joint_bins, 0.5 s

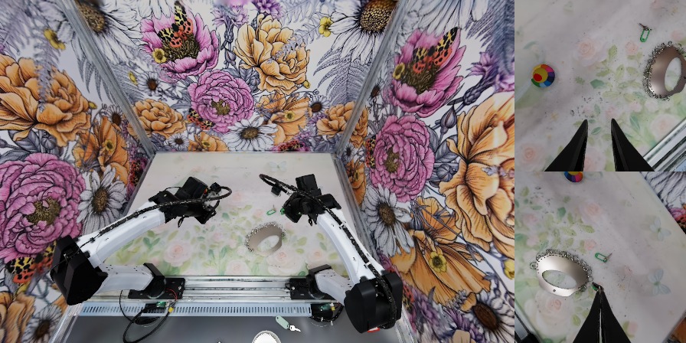R joints 15 64 55 -50 -15 -38, 257 -193 174, 43 37 -82, 80 -58 15, 2. L joints -36 75 58 -44 1 4, 252 113 149, 38 -30 -88, -64 -77 -2, 30. Camera -149 -83 875, 65 1 -76, 0 -100 0

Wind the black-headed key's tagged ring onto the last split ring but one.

107 123 120 147 115 153 0 85 167 173 87 123 102 82
